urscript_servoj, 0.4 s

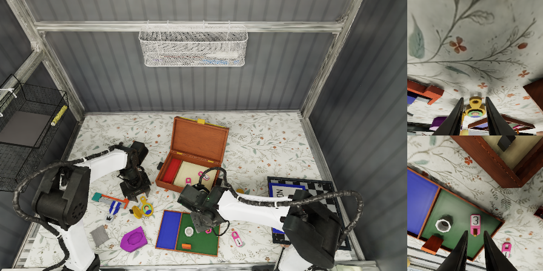R joints 58 91 55 -43 8 36, 172 -59 50, 20 7 -98, 37 -93 0, 29. L joints -18 108 68 -56 7 -46, 280 191 18, -15 -9 -98, 48 -88 0, 39. Camera -122 -49 882, 63 -1 -77, -2 -100 0
servoj([1.0174, 1.5951, 0.9533, -0.7562, 0.1387, 0.6355]) # right
rq_move(178) # right
servoj([-0.3081, 1.8905, 1.1863, -0.9771, 0.1299, -0.8087]) # left
rq_move(152) # left

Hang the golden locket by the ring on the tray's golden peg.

rq_move(182) # right
servoj([-0.3081, 1.8906, 1.1863, -0.9762, 0.1301, -0.8122]) # left
rq_move(255) # left
